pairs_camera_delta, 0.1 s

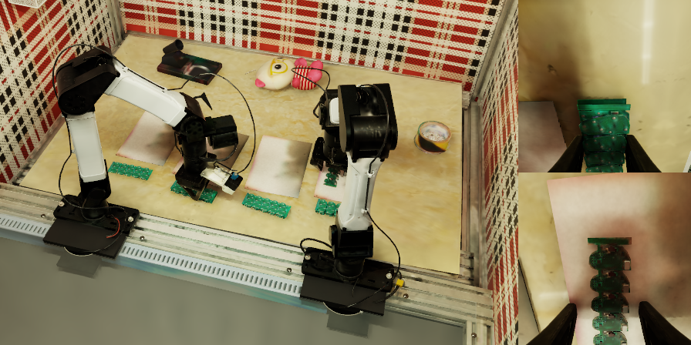R 193 -9 1441, 7 51 86, 95 22 -21, 57. L -151 43 1387, 0 68 74, -38 68 -63, 36. Camera 1068, 0 -68 -73

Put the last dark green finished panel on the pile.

R: position x=+1 y=+1 z=+2 rotation rx=+0.4 ry=+0.2 rz=+0.4 grip=-10 | L: position x=+0 y=+0 z=+0 grip=+13
